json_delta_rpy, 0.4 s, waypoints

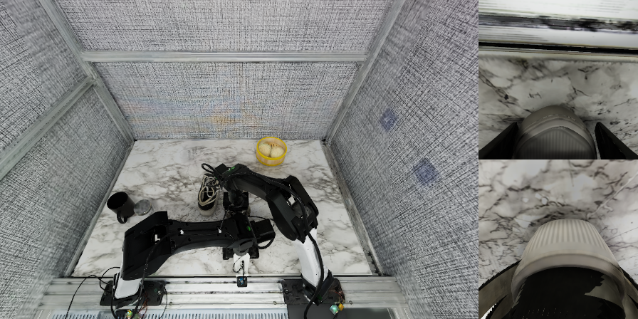R 295 -43 29, -6 0 -100, 0 -100 0, 44. L 120 -58 23, -1 2 -100, -4 100 2, 77. Camera -59 -53 800, 64 -1 -77, -1 -100 0

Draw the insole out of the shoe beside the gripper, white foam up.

{"right": {"position": {"x": -2.2, "y": -6.3, "z": -16.2}, "rotation": {"roll": -0.6, "pitch": 0.6, "yaw": 0.2}, "grip": 0.45}, "left": {"position": {"x": 0.0, "y": 0.0, "z": -0.2}, "grip": 0.74}}
